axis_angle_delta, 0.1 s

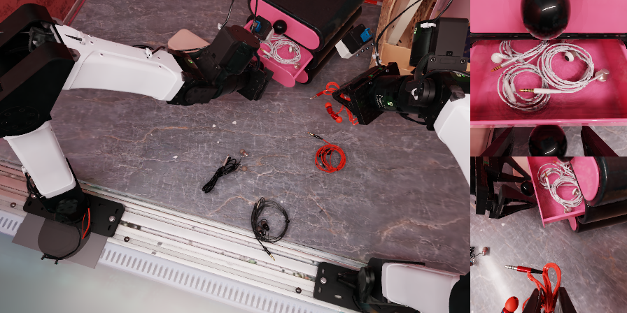R 317 -159 165, 38 56 -73, 81 -58 -2, 13. L 384 18 90, 74 -29 -60, -38 -92 -2, 60. Camera -89 -65 704, 39 11 -92, 27 -96 0

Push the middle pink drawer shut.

right position: 0.0 0.0 0.0; rotation: 1.00 0.02 -0.05 0.1; gripper: 0.0
left position: 4.0 -2.1 0.3; rotation: -0.53 -0.75 -0.40 2.8; gripper: 6.0
